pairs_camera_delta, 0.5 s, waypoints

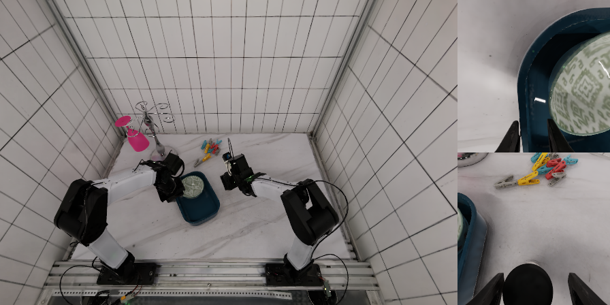R 4 108 929, -36 1 93, 86 -39 33, 69. L -224 196 891, 12 56 82, 87 -46 18, 27. Camera 870, -1 -65 -76

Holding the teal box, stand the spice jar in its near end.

R: position x=-4 y=+6 z=+4 rotation rx=-0.3 ry=-0.1 rz=-0.7 grip=+1 | L: position x=-4 y=+10 z=+1 rotation rx=-1.4 ry=-1.1 rz=+0.3 grip=+1
